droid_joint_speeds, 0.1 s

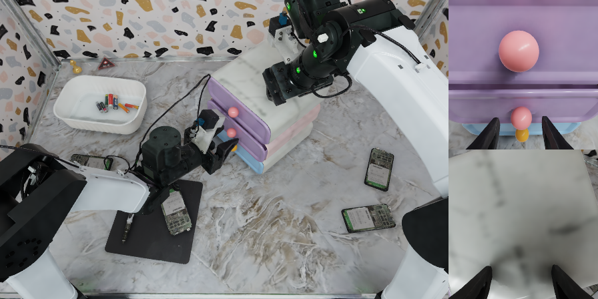R joints 25 111 116 -70 0 0, 411 -112 242, 39 19 -90, 43 -90 0, 63. L joints -34 108 40 53 14 4, 375 7 118, 66 -72 -23, -73 -68 0, 46. Camera 7 -5 697, 50 3 -87, 3 -100 -2

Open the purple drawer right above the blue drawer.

[0.00, 0.00, 0.01, 0.00, 0.00, 0.00, 0.28, -0.01, 0.01, 0.02, 0.00, 0.00, 0.00, 0.49]
